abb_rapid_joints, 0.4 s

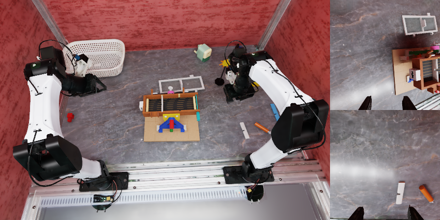R joints 9 92 80 -77 4 1, 285 -269 145, 4 -9 -100, 14 -99 9, 48. L joints 14 83 86 -76 32 10, 308 284 242, 37 -45 -81, -13 -89 44, 35. Camera -133 34 831, 49 0 -87, -5 -100 -2
T_ROB_R: MoveAbsJ [9.4,92.0,80.5,-76.5,4.4,1.1], vmax, fine, tool0;
T_ROB_R: g_MoveTo 48.0;
T_ROB_L: MoveAbsJ [13.7,82.9,86.3,-75.6,32.1,10.3], vmax, fine, tool0;
T_ROB_L: g_MoveTo 35.3;

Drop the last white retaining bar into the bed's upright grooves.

T_ROB_R: MoveAbsJ [-5.1,93.9,65.3,-69.7,0.8,-11.6], vmax, fine, tool0;
T_ROB_R: g_MoveTo 48.5;
T_ROB_L: g_MoveTo 36.1;
